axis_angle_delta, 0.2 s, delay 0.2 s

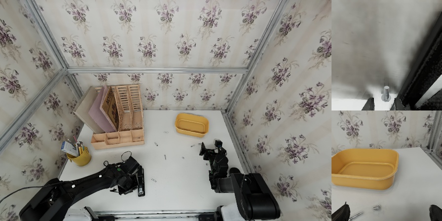R 363 -316 119, 98 -8 -20, -10 -99 -6, 88. L 156 128 19, -3 -23 -97, 39 -90 20, 20. Camera -63 -26 883, 68 -3 -73, -2 -100 2

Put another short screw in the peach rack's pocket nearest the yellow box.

right position: 0.0 0.0 0.0
left position: 0.3 0.1 -0.6; rotation: 0.79 -0.34 0.50 1.1; gripper: 1.2
